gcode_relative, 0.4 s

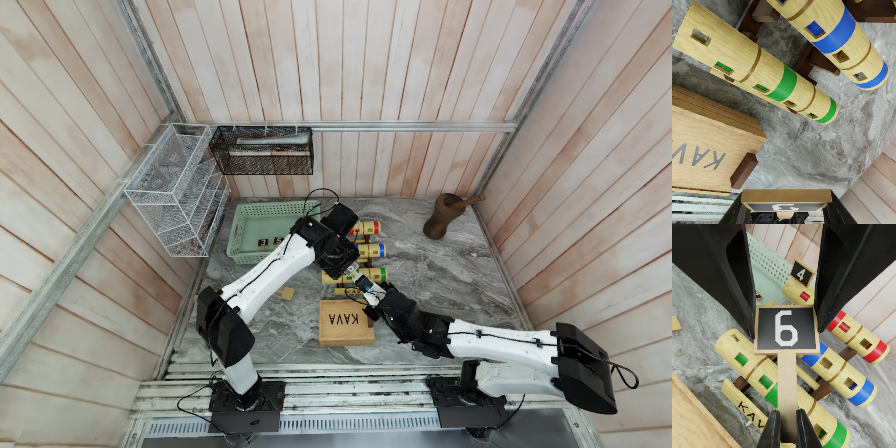R 243 -28 194, 83 44 -34, 55 -74 39, 11. L 288 21 220, 20 -35 -91, 57 -72 40, 43. Camera -118 62 904, 63 -1 -77, -2 -100 0

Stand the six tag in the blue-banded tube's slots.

T1 G91 G1 X0.0 Y0.2 Z-0.2 A-0.5 B0.1 C0.0 S51.2
T2 G91 G1 X0.2 Y0.3 Z-1.4 A0.1 B0.5 C0.0 S32.1
